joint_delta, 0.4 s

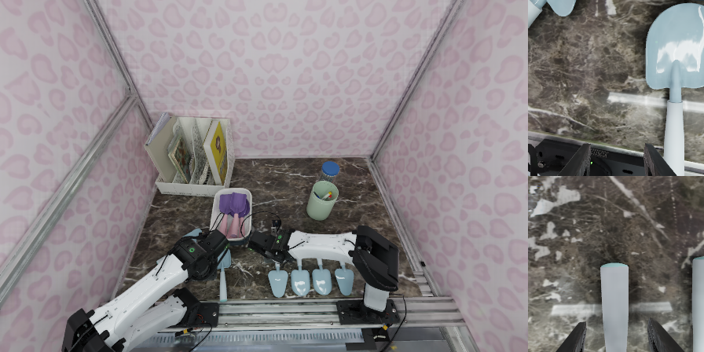R joints 65 106 70 -46 20 64, 197 -4 43, 35 -3 -94, 1 -100 4, 47. L joints -39 52 39 -76 -13 -42, 115 263 92, 15 16 -98, 8 -99 -15, 44. Camera -119 60 894, 64 -2 -77, -2 -100 1

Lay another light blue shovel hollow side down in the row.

R466409459424504481501 L370565492568453333501
